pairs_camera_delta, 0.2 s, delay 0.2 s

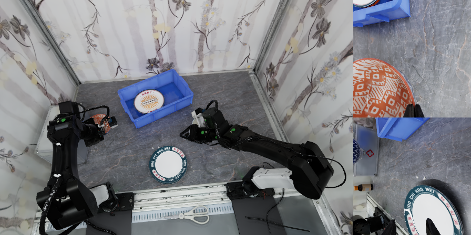R 35 81 860, -76 14 63, 64 28 71, 30. L -324 70 846, 20 15 97, 41 89 -22, 3. Camera 913, -2 -56 -83

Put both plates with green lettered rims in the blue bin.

R: position x=+34 y=+83 z=-5 rotation rx=+0.5 ry=+3.4 rz=+4.7 grip=+1 | L: position x=+10 y=-9 z=-11 rotation rx=+1.6 ry=+3.3 rz=-0.7 grip=-3
